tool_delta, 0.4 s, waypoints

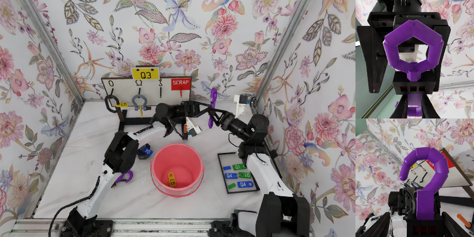R 146 547 494, -74 -5 67, 44 70 55, 69. L 132 550 522, 91 -39 -17, 42 72 55, 20. Camera 880, 1 77 64, 100 -1 0

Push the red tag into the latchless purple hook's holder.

R498504467499500502501 L496496500501497500480
